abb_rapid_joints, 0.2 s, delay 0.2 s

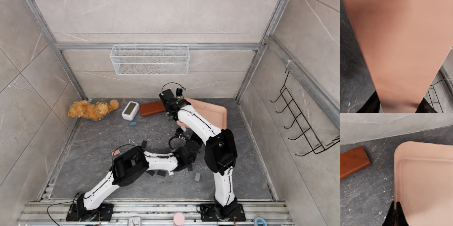R joints 32 114 104 -48 32 35, 466 -114 192, 66 -21 -72, -24 -97 6, 2. L joints -65 139 94 46 -40 -83, 362 -232 164, 91 -42 1, -5 -9 99, 42. Camera -129 -61 870, 65 0 -76, 0 -100 0
T_ROB_R: MoveAbsJ [32.3,114.2,103.8,-47.5,32.3,35.1], vmax, fine, tool0;
T_ROB_R: g_MoveTo 2.3;
T_ROB_L: MoveAbsJ [-65.1,139.1,94.0,46.1,-40.5,-83.1], vmax, fine, tool0;
T_ROB_L: g_MoveTo 42.3;

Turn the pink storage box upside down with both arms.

T_ROB_R: MoveAbsJ [30.6,100.3,95.1,-40.1,25.7,40.9], vmax, fine, tool0;
T_ROB_R: g_MoveTo 0.0;
T_ROB_L: MoveAbsJ [-66.0,134.2,89.4,47.4,-39.2,-64.3], vmax, fine, tool0;
T_ROB_L: g_MoveTo 0.0;
